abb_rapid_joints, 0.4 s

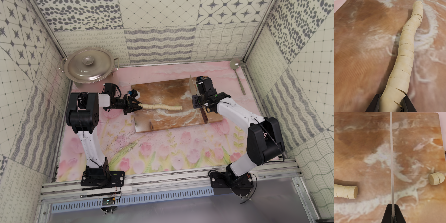R joints 25 89 63 -27 10 11, 376 -156 124, 59 10 -80, 18 -98 2, 3. L joints 0 116 61 -11 57 62, 390 161 34, 22 -85 -48, -97 -26 1, 26. Camera -185 20 944, 51 -1 -86, 1 -100 2
T_ROB_R: MoveAbsJ [25.4,89.0,62.6,-27.1,10.0,11.0], vmax, fine, tool0;
T_ROB_R: g_MoveTo 3.1;
T_ROB_L: MoveAbsJ [-0.1,115.5,60.5,-11.5,56.9,62.4], vmax, fine, tool0;
T_ROB_L: g_MoveTo 26.3;

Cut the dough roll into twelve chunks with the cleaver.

T_ROB_R: MoveAbsJ [38.4,90.3,70.0,-35.0,21.4,27.0], vmax, fine, tool0;
T_ROB_R: g_MoveTo 0.0;
T_ROB_L: g_MoveTo 25.4;
